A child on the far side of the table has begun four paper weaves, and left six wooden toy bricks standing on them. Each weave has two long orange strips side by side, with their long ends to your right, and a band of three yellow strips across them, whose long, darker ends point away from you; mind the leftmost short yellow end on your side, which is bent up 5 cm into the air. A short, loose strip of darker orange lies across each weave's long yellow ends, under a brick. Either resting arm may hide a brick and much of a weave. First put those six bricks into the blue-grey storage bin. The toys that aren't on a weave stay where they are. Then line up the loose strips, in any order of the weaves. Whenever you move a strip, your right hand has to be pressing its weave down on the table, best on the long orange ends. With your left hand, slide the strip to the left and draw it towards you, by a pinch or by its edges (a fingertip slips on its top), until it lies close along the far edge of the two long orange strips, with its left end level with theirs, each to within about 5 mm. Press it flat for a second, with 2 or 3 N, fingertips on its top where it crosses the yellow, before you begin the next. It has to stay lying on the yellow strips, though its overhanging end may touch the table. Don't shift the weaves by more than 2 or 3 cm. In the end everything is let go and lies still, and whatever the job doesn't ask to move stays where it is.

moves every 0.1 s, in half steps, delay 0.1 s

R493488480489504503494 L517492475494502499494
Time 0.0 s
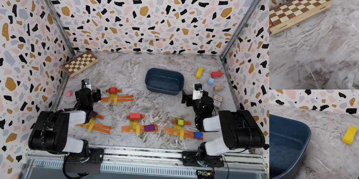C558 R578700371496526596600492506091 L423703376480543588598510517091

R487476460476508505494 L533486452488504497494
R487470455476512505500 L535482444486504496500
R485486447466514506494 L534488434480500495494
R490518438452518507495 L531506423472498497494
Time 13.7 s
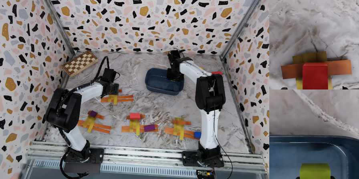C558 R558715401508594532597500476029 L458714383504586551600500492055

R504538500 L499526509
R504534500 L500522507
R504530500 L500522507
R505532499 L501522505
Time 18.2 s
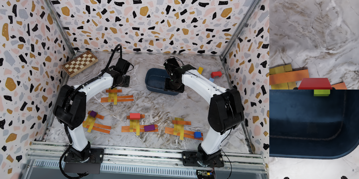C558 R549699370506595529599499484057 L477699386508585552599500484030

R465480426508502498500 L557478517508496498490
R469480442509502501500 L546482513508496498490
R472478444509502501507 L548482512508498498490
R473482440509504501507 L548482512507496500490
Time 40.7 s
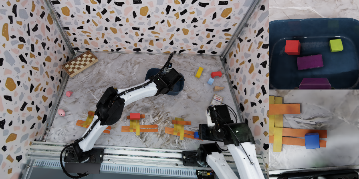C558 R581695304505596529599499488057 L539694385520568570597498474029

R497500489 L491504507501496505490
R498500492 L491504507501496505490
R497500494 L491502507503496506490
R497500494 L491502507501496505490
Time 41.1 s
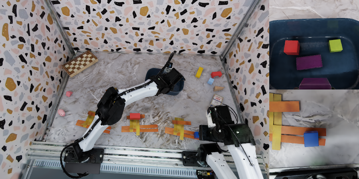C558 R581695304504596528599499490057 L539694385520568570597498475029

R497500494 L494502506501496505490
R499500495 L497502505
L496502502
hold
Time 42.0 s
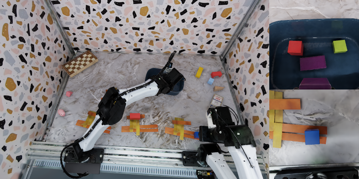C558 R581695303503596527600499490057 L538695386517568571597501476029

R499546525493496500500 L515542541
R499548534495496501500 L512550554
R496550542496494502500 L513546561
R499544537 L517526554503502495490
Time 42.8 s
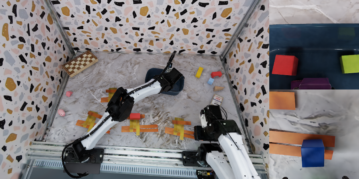C558 R581713307502599516600499494057 L542710399514568572598502479029

R500524523 L509524528
R499522521506498501500 L510520522499506497490
R498524515 L514518520500506496490
R500522512 L509520517
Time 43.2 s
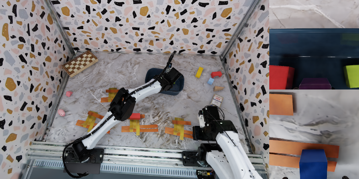C558 R581718308502599516600499495057 L543714402514568572598502479029

R500518512 L506520517
R500516512 L505518519
R498516511 L505522519
R499516509 L502528517
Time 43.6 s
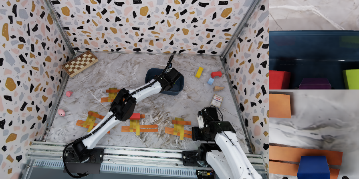C558 R581721309502599517600499495057 L544715404515567572598501479029

R499512509 L502530513
R499508509 L500528507496506502490
R499504509 L500528504495506504490
R499502506 L499526502495506504490
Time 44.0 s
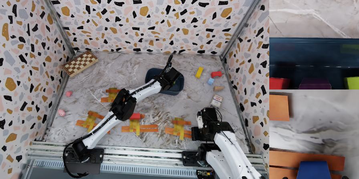C558 R581722309502598518600499495057 L544716406516566573598500479029

R500502504 L500526500495506504490
L498524499494506503490
L498524499494506503490
L498522496494504503490
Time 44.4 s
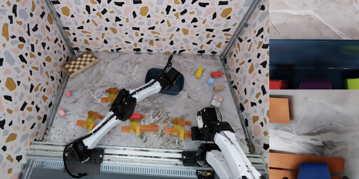C558 R581722310501598518600499495057 L544716406517566573598499478029

L497520494495504504490
L499508495
hold
hold
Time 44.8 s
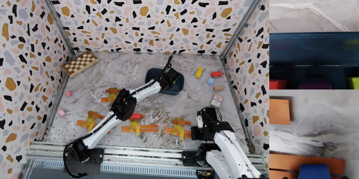C558 R581722310501598518600500495057 L544719406516568571597501477029

hold
R500500500500502500461 L501498498500500500514
R501500498500502500461 L501498498500500500511
R500500500500502500480 L501498498500500500508
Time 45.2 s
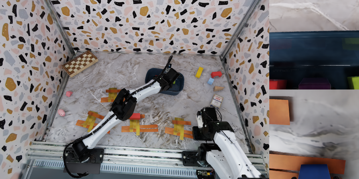C558 R581722310501598518600500495029 L543720405517569570597501476040

R500500500501500498490 L501490503
R500498500501500498490 L502486504
R500498500501500498490 L502486504
R502488501 L502476504
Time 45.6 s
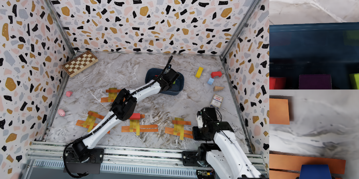C558 R581722310501598518600500494029 L543721405516569570597501476040

R500476500 L502464504
R500438500 L492424493
R500400504 L482384483
R495376520 L468352467505498496500
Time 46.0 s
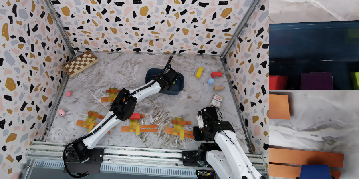C558 R581716310501598518600500494029 L542720404515571569597503476040

R495416509 L477358475507498492500
R490424508 L474350469509498489500
R486452520491504499490 L467390457505494491507
R481450549497506498490 L454426436497492498507
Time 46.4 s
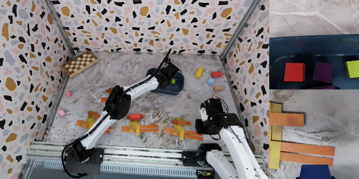C558 R579703314500598518600501495029 L536703399515571569597503476042

R480462565504508498490 L455434434496490495500
R478472573508508495490 L460442430497490494507
R476478584512510495490 L457450428497488494507
R475478590515510497490 L455458430498488492500
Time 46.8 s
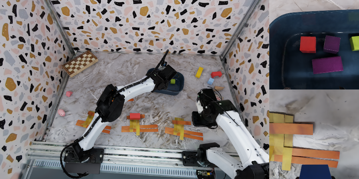C558 R575701322501599514600500493029 L529700386512575564597503477052

R476478595517510498490 L455460430500486493508
R475478597518510497490 L457464428500486493508
R474478596516510496490 L461462433501486491500
R473480598516508496490 L457464431498486492507
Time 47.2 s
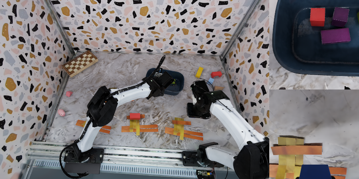C558 R571700335503598517599499489029 L522700373510579561598503480059

R473480598515510497490 L454466431498486492507
R474480596515508497490 L453468430497486494500
R472480595515508497490 L452472428496486495508
R470480594515508497490 L452474428496486495508
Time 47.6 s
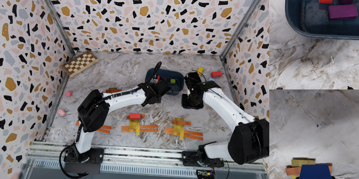C558 R566699347504598520599499485029 L515699361508581557599502483069

R471482592514508496490 L452476428498486496500
R471482592514508496490 L449478426497484498507
R471482592514508496490 L449480426495484497507
R472484590514506496490 L447480429495484497500
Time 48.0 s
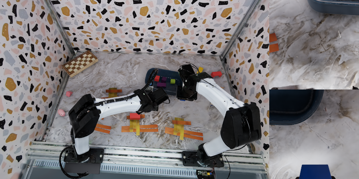C558 R562699360505597524598500482029 L509699349506584554599501487079

R472484590514506496490 L445484428495484497500
R471484589512506495490 L446484426495486497500
R474484584512508495490 L448486430494486499500
R480486562510506494490 L461486452497488498500
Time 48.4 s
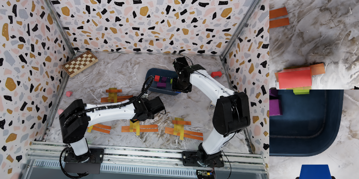C558 R557698373506596527598500479029 L502699337504586550600501490079

R485490549508506495490 L466488459497488498500
R488490544508504495490 L468490463497490498500
R487490546508504495490 L468488463497490498500
R488492540506502494490 L472486465497492498500
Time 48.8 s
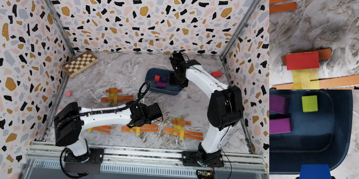C558 R555697379506595529597501477029 L498699331502587549600501493079

R490492533506502494490 L475486471497492498500
R490492529503502495490 L477490475498494499500
R492492525503502495490 L478490478498494499500
R492494525503502495490 L480490479498494499500
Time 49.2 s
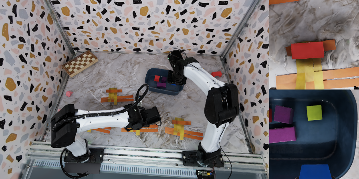C558 R554697383507595530597501476029 L496699327502588548600501495079

R491494523503502495490 L482488480498494499500
R492496521503502495490 L482488480
R494494518503500495490 L483488485
R497494512503500495490 L486488489
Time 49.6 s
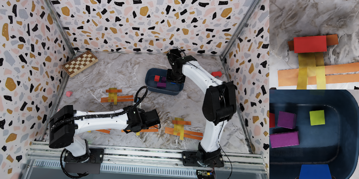C558 R553697385507595531597501475029 L495699325501588547600501496079

R497494510503500495490 L487488495
R497494510503500495490 L489488496
R497494510503500495490 L489488496
R497494510503500495490 L489488496
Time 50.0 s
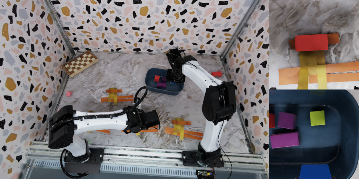C558 R553697386508595531597500475029 L494699325501588547600501496079

R497496510 L491490495
R500498504 L495494497
hold
hold
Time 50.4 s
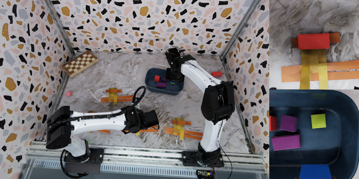C558 R553696387509594532597499475029 L493698324501588547600500497079

hold
hold
hold
R501528510 L502524520507500500500
R504554521 L502548536514498499500
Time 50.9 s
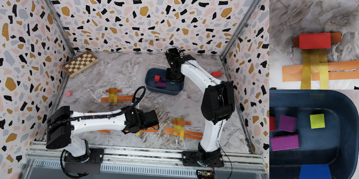C558 R553696387510594532597498475029 L493698324501588547600500497079

R503562523 L502554540516498500500
R507576523 L508558553519498499500
R507572523 L516554560523498497500
R508568526502496501490 L516554560523498497500
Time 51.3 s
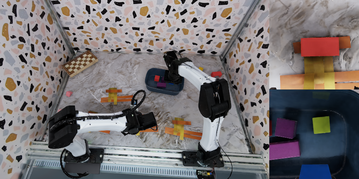C558 R552706390510595531597498475029 L491708328499586551600502499079

R509548519 L514536548520500498500
R511542513 L514526543515502497500
R510536511 L513522540511502497500
R509540508 L507528539507502500500
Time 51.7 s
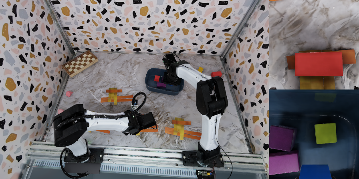C558 R552712392510594532597498476029 L493713333500583556600500500079

R511542504 L504530533506502501500
R511540502 L504526528506502501500
R511534502 L504522525
R511530502 L504522525
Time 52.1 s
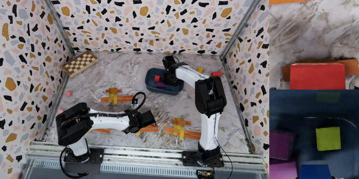C558 R552716394510594533597498476029 L493716336501582557600500499079

R510532499 L502522524
R510532499 L501524522
R511528497 L501518519
R511522497 L500514516
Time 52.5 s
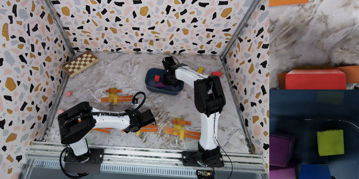C558 R552718394510594533597498476029 L493718337501582557600499499079

R510518494 L499510513
R510516494 L500510512
R511516493 L498512511
R511516493 L498512511
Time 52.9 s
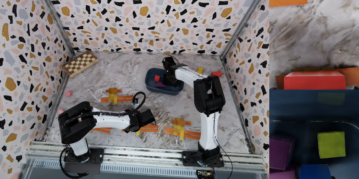C558 R553719394510594533597498476029 L493718338501582557600499499079

R509514493 L497510510
R502506497 L498504508
R496502500 L500500504
R496500500
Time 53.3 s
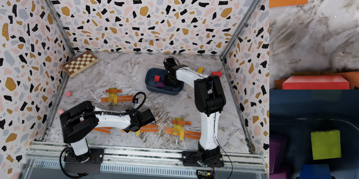C558 R554720394510594532597498477029 L493719339501581558600500499079

hold
hold
hold
hold
R500500500500502500514 L500500500500500500468
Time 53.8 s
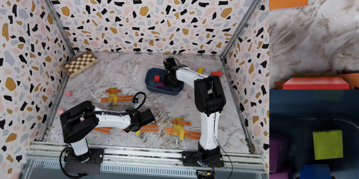C558 R554720394509594532597499477029 L493719339500581558600501499079

R500500500500502500511 L500500500500500500468
R500500500500502500508 L500500500500500500483
L500500500500500500489
L500500500500500500489
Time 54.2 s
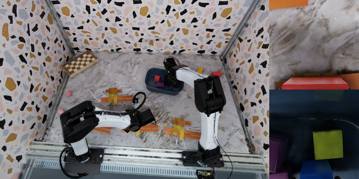C558 R554720394509594532597499477040 L493719339500581558600501499059

L500500500500500500489
R500490500 L500488500
R500478500 L500478500
R505436484 L500444500
R508392470 L503410499
R513358450505500503500 L510382506
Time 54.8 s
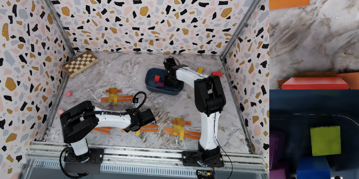C558 R555719391510596528597496477040 L493716339498582558600503499059

R517334436510500506500 L513372513
R524368424511498513492 L516400521
R531422407503498518492 L516430528498504503490
R537472398496496519495 L518450532497506505490
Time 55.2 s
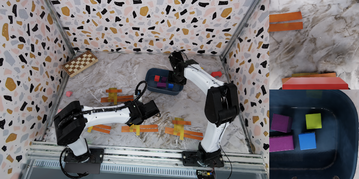C558 R557698381505594535597503477033 L498699343502580560600498499059

R526488432496496514500 L514474520496506507490
R519486439502492517493 L524486523495508504490
R518484441507492520493 L529490529495510504490
R530488425507492523500 L543484541497510501490
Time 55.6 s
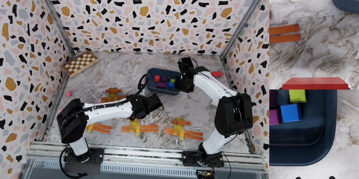C558 R563700369498596529597509476026 L501697348500580560600502497059

R520480449509492519500 L537484531497508498490
R516480454512490519493 L539486528498510496490
R515486451513490521493 L542486532498510496490
R525494429509490524500 L552484542498512496490
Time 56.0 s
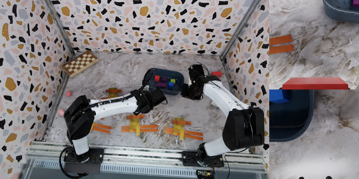C558 R568701358490595530596518476019 L506696354502580560600503494059

R515486451509490519500 L541486533498510496490
R512484452512488519493 L542486532498510496490
R513492443511486520493 L545486534496510495490
R522498423509488524500 L555482544497510494490
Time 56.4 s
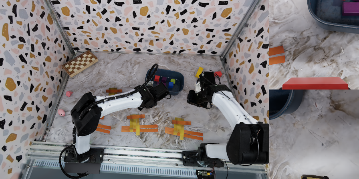C558 R573702349481593532593527477012 L512695360503580560600503491059

R513492443508488518500 L539488532496508495490
R507492441508484518495 L537488528498510496490
R508496435507484520495 L540488531497512498490
R518502418506486525500 L552484542498512496490
